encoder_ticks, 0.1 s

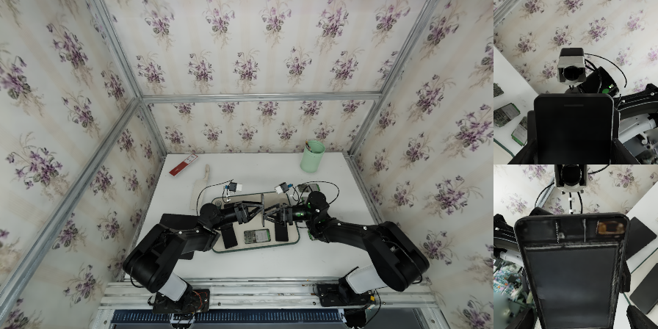R joints 26 86 31 55 -64 51, 231 -14 219, -1 100 -1, 63 0 -78, 74. L joints -31 90 28 75 47 -61, 254 6 241, 20 -97 15, -63 -1 78, 57. Camera -123 60 899, 67 -2 -75, -4 -100 -1
2349,3029,2400,2672,1319,2633,74,1695,3076,2369,2902,2578,1351,57

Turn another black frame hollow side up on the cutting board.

2352,3026,2400,2677,1327,2641,65,1695,3076,2369,2902,2578,1351,51
